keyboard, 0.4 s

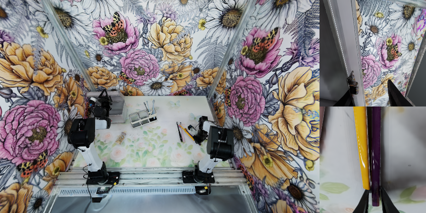R 300 889 397, -1 100 -1, 81 1 59, 23. L -396 610 657, -7 -38 92, 2 -92 -38, 52. Camera 902, 0 76 65, 100 0 0

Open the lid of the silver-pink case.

-
